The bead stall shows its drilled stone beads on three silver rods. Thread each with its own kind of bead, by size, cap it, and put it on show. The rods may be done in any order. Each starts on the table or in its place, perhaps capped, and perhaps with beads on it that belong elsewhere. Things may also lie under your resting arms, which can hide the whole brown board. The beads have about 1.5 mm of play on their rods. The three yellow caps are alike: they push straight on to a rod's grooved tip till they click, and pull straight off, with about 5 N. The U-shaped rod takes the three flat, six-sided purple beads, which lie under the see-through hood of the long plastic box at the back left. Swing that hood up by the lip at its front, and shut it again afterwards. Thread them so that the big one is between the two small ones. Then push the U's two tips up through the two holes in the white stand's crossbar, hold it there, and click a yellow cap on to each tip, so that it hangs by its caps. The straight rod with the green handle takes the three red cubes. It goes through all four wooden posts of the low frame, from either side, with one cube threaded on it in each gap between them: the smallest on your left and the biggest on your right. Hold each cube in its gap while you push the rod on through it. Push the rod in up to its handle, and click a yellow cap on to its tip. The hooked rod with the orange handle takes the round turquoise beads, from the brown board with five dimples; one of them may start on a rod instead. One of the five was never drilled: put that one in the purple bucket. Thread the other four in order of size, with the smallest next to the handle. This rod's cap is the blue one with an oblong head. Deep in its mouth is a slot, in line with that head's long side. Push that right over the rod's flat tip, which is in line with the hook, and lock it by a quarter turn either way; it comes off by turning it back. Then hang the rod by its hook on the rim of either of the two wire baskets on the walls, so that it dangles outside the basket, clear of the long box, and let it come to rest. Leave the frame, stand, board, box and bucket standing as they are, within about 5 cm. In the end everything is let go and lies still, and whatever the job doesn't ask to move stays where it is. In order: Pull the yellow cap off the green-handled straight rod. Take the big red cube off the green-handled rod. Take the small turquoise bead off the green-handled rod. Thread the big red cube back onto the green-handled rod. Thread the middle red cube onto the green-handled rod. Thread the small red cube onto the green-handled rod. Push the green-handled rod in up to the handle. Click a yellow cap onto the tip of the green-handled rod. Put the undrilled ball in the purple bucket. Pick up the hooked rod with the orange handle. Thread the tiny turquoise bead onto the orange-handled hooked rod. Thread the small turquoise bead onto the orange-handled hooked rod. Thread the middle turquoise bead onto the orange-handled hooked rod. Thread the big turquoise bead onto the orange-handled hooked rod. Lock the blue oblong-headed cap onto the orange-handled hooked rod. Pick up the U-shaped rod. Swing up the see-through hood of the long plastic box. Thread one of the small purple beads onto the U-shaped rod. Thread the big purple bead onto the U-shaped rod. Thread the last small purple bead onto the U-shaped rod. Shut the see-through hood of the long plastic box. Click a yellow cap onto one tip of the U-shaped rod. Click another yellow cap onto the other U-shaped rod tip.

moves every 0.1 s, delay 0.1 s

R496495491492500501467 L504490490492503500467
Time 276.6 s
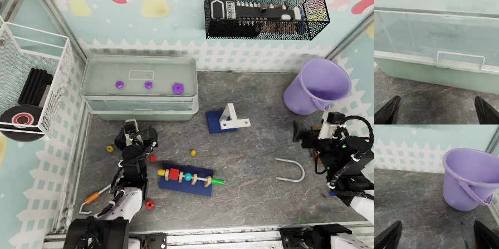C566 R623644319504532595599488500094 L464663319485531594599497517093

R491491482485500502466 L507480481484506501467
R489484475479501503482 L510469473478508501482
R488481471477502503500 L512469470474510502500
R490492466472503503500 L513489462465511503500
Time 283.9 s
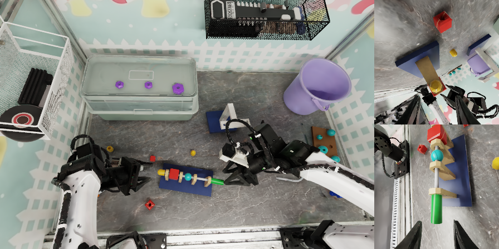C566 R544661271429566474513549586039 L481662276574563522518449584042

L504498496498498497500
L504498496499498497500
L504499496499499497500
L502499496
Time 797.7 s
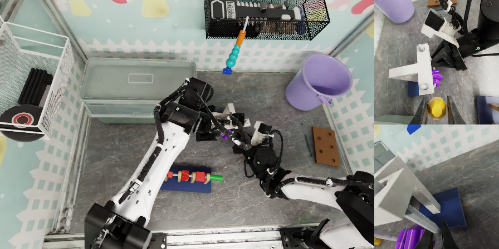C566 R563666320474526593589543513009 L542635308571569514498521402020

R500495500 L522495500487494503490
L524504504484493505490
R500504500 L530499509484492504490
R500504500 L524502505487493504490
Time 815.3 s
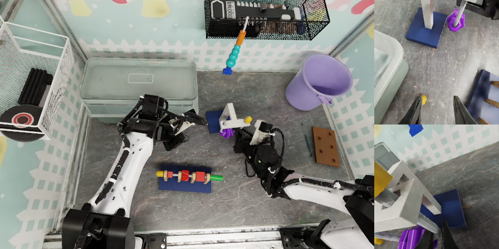C566 R563664320474527593590542513009 L510658310561576523541495409037

L479500503508499496500
L482502504509499496500
L483505505509499496500
L479510504508497496500
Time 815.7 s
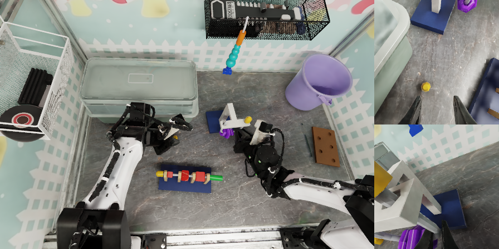C566 R563664320474527593590542513009 L501665309560576526545495411037

L482507506508497496500
L493506509508499496500
L502505510508500496500
L505506511507500496500
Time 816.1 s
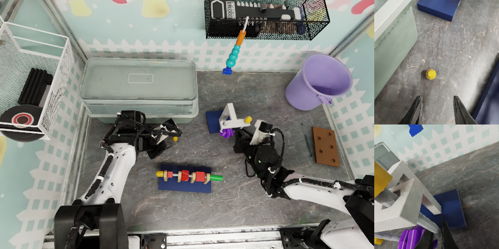C566 R563664320474527593590542513009 L495671308559575531549497413037

L506507509505499496500
L506505509504499496500
L506503508504498497500
L505502508503498497500
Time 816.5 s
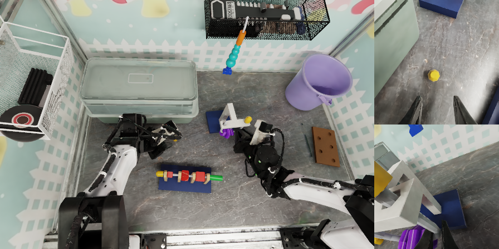C566 R563664320474527593590542513009 L495675310559574533550499413037

L505502507503499497500
L504503507502499497500
L504502506502499498500
L504500504502499498500
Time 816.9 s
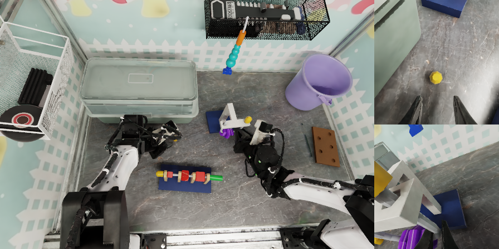C566 R563664320474527593590542513009 L495678311559573535551499414037

L504497504502499498500
L503497503
L503496503
L502496503
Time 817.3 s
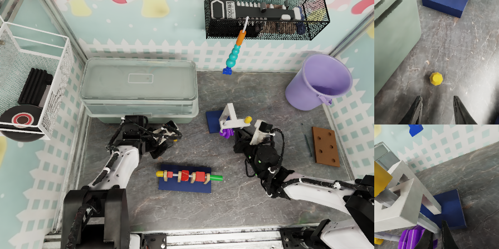C566 R563664320474527593590542513009 L495678311559573535552499415037

L502497502
L502497502
L502497501
L501498500
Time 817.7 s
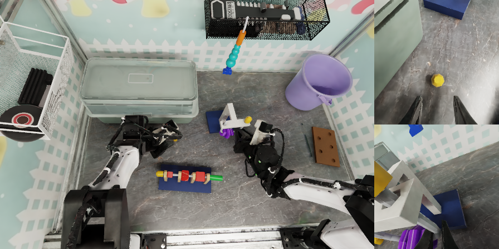C566 R563664320474527593590542513009 L496678312559572536553500415037

L501498500
L501498500
L501498500
L501498500
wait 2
L506504503
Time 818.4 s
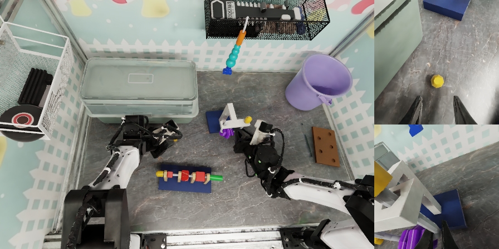C566 R563664320474527593590542513009 L496678312560572536552500415037

L510509506
L512513507
L510517507
L504513506
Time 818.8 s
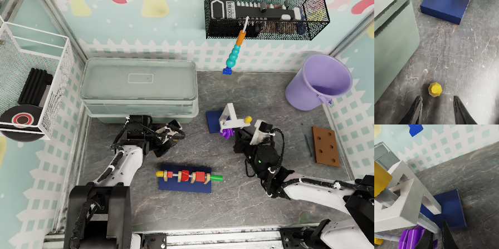C566 R563664320474527593590542513009 L500679313561571536551500414037

L502511506
L502511506
L503513506
L503514505
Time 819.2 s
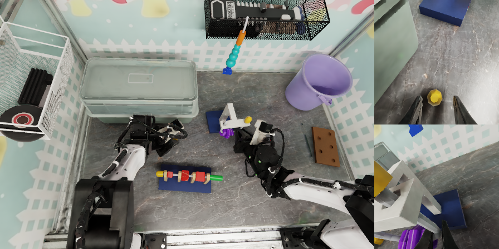C566 R563664320474527593590542513009 L502681314562570536551499414037

L502514506
L501512507
L499511506
L498508505500498503500
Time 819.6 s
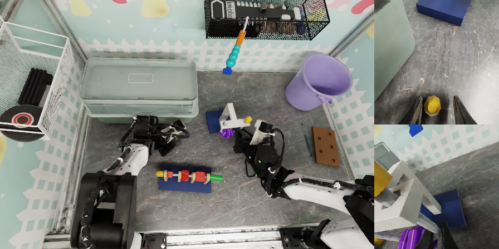C566 R563664320474527593590542513009 L504683315562570535551499414037

L497507505501498503500
L496506504
L496507503
L496507502
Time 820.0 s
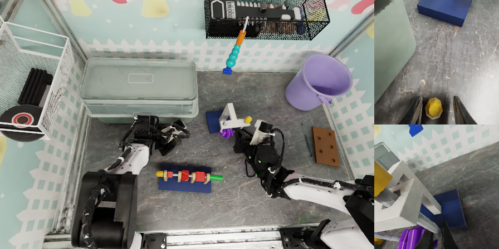C566 R563664320474527593590542513009 L504683316562570537551500414037

L497507501
L498506500
L499503500
hold
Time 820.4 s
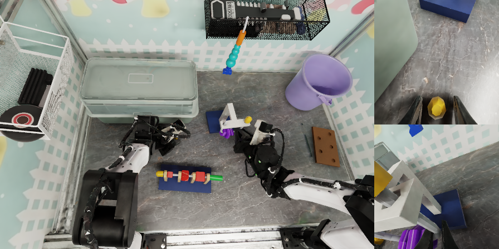C566 R563664320474527593590542513009 L503685316560571537552501415037

hold
hold
L500500500499501499464
L500500500499501499464
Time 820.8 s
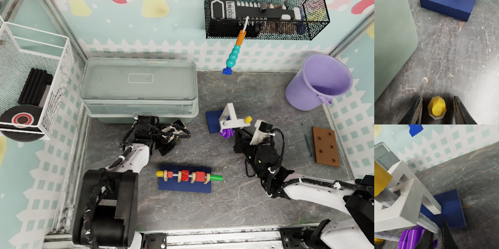C566 R563664320474527593590542513009 L503685316559571537552501415029

L500500500499501499481
L501500499499501499481
L501500499499501499481
L501485499
L501469499
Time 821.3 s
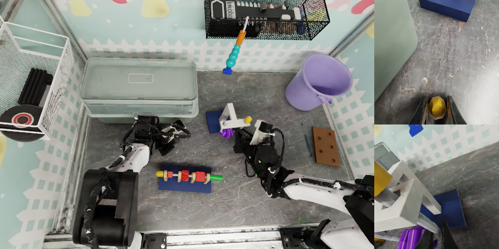C566 R563664320474527593590542513009 L503685316560571537552500415020

L509449499500497500490
L518430500503494500490
L529420500505492500490
L535422499504490500490
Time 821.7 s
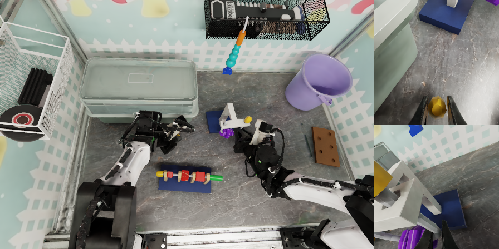C566 R563664320474527593590542513009 L507674315560572536553499415020

L535430498501488500490
L534436498499487501490
L534436498499486501490
L535434498500486501490
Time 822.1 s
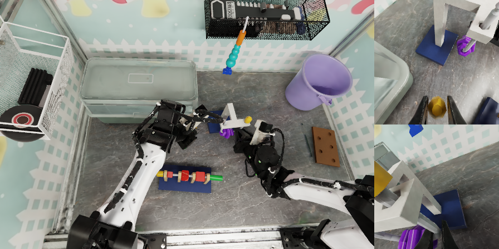C566 R563664320474527593590542513009 L522654315558571540556500417020

L535434497501485500490
L535435497502485500490
L528452499501484501490
L520471501500484501490
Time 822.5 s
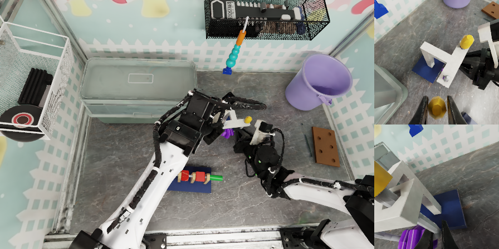C566 R563664320474527593590542513009 L538633313556569545562501422020

L511490503498484502490
L506496504498486503490
L502491506501488501490
L498489507503491500490
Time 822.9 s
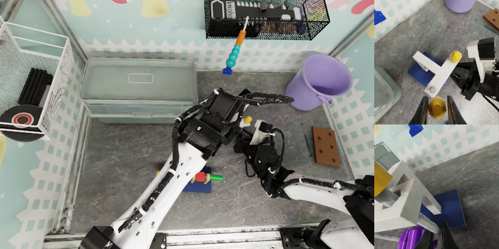C566 R563664320474527593590542513009 L545631312550573547569499428020

L496492506504493499490
L496495506504495499490
L497498506504496499490
L497500506505497499490
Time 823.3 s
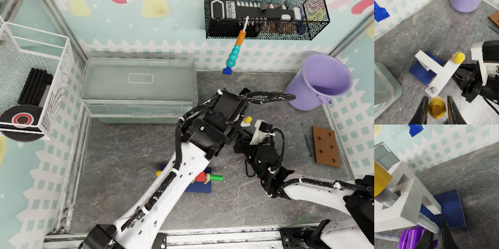C566 R563664320474527593590542513009 L544632312548573548572499430020

L498500506505497498490
L498496507506497498490
L499490507506497497490
L499486508507497497490
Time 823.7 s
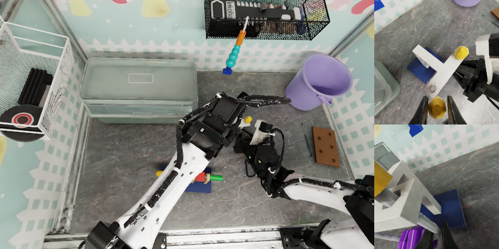C566 R563664320474527593590542513009 L544636312547575547572499431020

L499486507506497497490
L498487506506497498490
L498487506506497498490
L498488505505497498490
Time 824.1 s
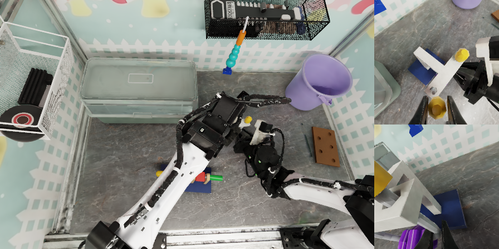C566 R563664320474527593590542513009 L544635313547574549572500431020

L498489503504498498490
L499489501503499498490
L499491499
L499494499
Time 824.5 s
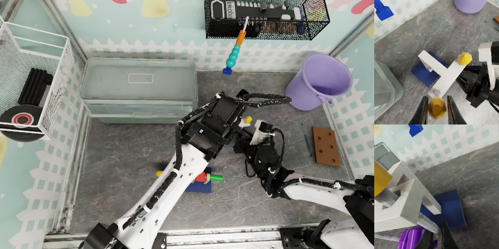C566 R563664320474527593590542513009 L544633314547571552574501433020

hold
L500502499
L500503500
L500503500
L500503499
L501503499
L500503499
L500502500
L500502500
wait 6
L502504503
L504506505
L505507507499500500490
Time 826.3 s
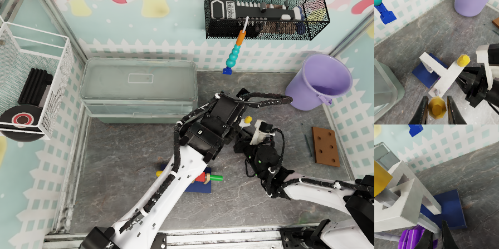C566 R563664320474527593590542513009 L544632314547570553574501433020

L507507509
L506503508
L506501507
L505499506502500497490
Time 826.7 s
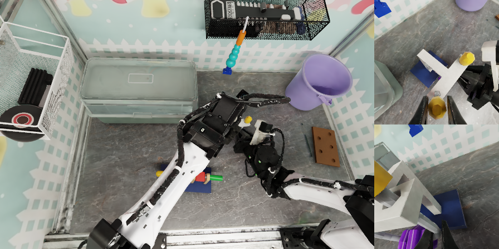C566 R563664320474527593590542513009 L544636315546573551574501433020

L505500506502500497490
L505501505
L504502503
L504503503
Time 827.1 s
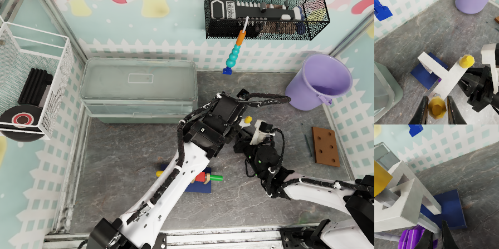C566 R563664320474527593590542513009 L545635315546571552574501433020

L504503502
L503502502
L502503501
L502502501
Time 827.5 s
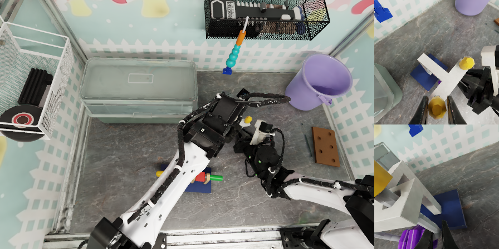C566 R563664320474527593590542513009 L545635316547571553574501433020

hold
hold
hold
hold
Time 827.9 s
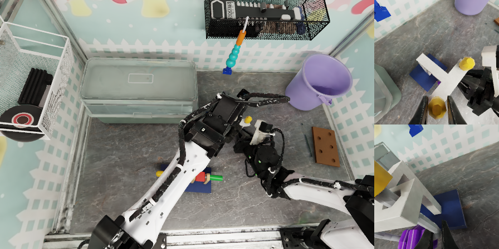C566 R563664320474527593590542513009 L546636316547571552574500433020

L500502500
L500505500
L499508500
L499509500
L500506500
hold
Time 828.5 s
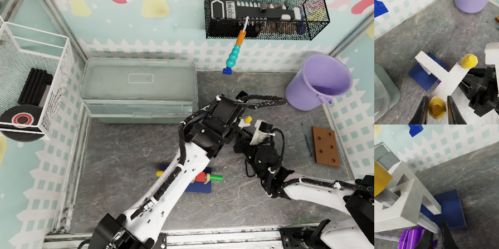C566 R563664320474527593590542513009 L546639316547571552574500433020

hold
hold
hold
R499500500 L499503499
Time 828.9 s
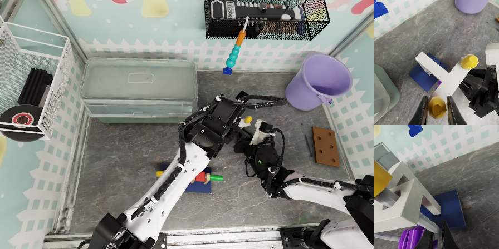C566 R563664320474527593590542513009 L546639316548570553574500433020

R498499500 L499505499
R498498501 L498506499
R498498501500499501492 L499505499499500501490
R498498501 L498503498
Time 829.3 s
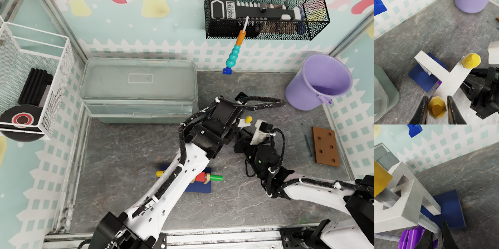C566 R563664320475527593590542513009 L546640316548570553574500433020

R497498500 L498503498
R497498500 L498503498
R497498500 L498503498
R498498501 L498503498
R498498501 L498503498
R498498501 L498502498
R497498500 L498502498
R497498500 L498503498
R497498500 L498502498
R498498501 L498502498
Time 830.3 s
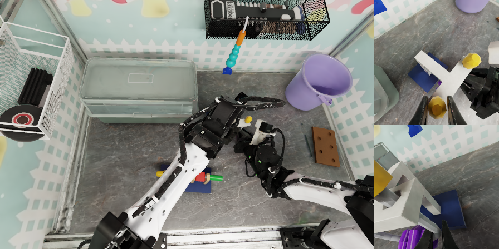C566 R563664320474527593590542512009 L546640316548570553574500433020

R498498501 L499502499
R498498501 L499502499
R498498501 L499502499
R499497501 L499502499
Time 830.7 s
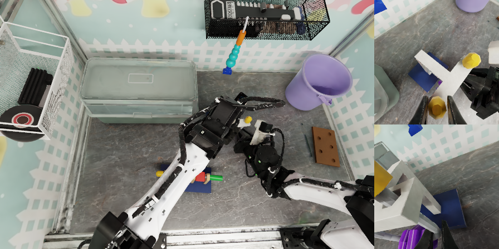C566 R563665320474527593590542513009 L546641316547571553574501433020

R499497501
R499497501
R499497501
R499497501
R499497501
R499498501
R499498501
R499497501
R500498501
R500498501
R499494501502500502492 L499504498498500501490
R498490502503500503492 L498506497
R498487503504500505492 L497508496497500502490
R497483504505500506492 L496511495496500503490
R497483503505500506492 L497511495496500503490
R497481504506501506492 L497512495496500503490
R498480504506501506492 L497513494495500503490
R498479504507501507492 L496514494495500504490
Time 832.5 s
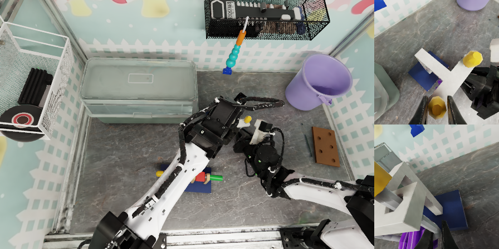C566 R562664320473527592589543514009 L545641316547572552574501433020

R498476505507501508492 L496516493494500504490
R497473505508501509492 L495519492493500505490
R497472505509501509492 L494520491493500505490
R497472505509501509492 L495520492493500505490
R497472505509501509492 L495519492493500505490
R497472505509501509492 L495519492493500505490
R497472505509501509492 L494519492493500505490
R497473505508501509492 L495520492493500505490
R497473505508501509492 L495520492493500505490
R497474505508501508492 L495520492493500505490
R497475505508501508492 L494521492493500505490
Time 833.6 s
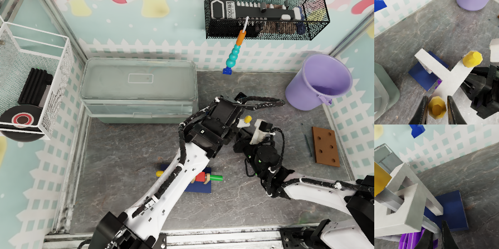C566 R562663320473526593589544514009 L545641316547572552574500433020

R498476505507501508492 L494522492493500505490
R497477504507501507492 L494522491493500505490
R498477504507501507492 L494523491493500505490
R498478504507501507492 L494523491493500505490
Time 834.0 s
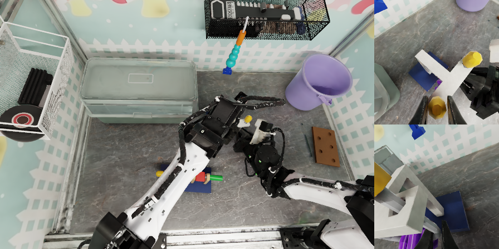C566 R562663320473526593589544514009 L545640316547571552574500433020

R498478504507501506492 L494523491493500505490
R499483503506501505492 L495520493494500504490
R499488502504500503492 L496516494495500503490
R500493501503500501492 L497514495496500503490
R500498500501500500492 L498511496497500502490
R501504499500500498492 L499508498498500501490
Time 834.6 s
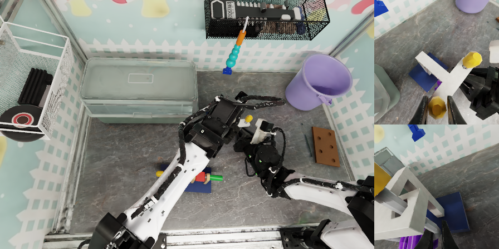C566 R562662320473525593588545513009 L546639316547571553574500433020

R502509498499499496492 L500505499500500500490
R502513497497499495492 L501502500501500499490
R503518496496499493492 L502498502502500498490
R502515497497499494492 L501501501501500499490
R502512497498499495492 L500505499500500500490
R502512497498499495492 L500505499500500500517
R502512497498499495492 L500505499500500500517
R502512497498499495492 L500505499500500500515
R505530495493499490492 L504494505503500498500
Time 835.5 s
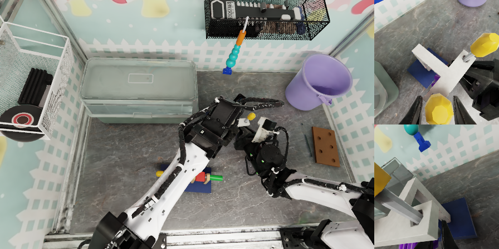C566 R561656321472519594585550515009 L544643314545574549574500433036

R506538493491499488492 L507485509506500495500
R506537493491499488492 L507483510507500495500
R506537493492499488492 L503470504507500495500
R505535494492499489492 L497459498506500495500
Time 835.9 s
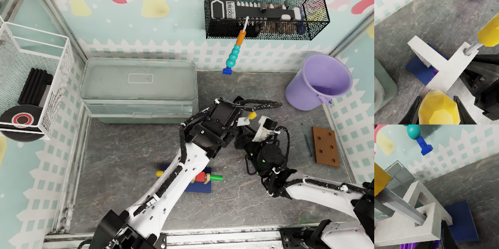C566 R561656321472518594585549516009 L544644314545575548574499433036

R505532494492499491492 L492455493511500491500
R504527495492499493492 L488451488515500486500
R504523495493499494492 L484461484519500482500
R504521495493500495492 L483474486521500480500
